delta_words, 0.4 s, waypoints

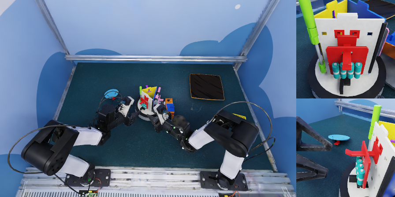R 14 732 409, -71 17 68, 69 0 73, 30. L -72 734 439, 65 33 68, 72 0 -69, 57. Camera 847, 0 82 57, 100 0 0

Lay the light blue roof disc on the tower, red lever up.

R right 0 tipaway 0 open 1 L left 4 down 4 near 7 tipnear 1 cw 1 tipleft 1 open 1
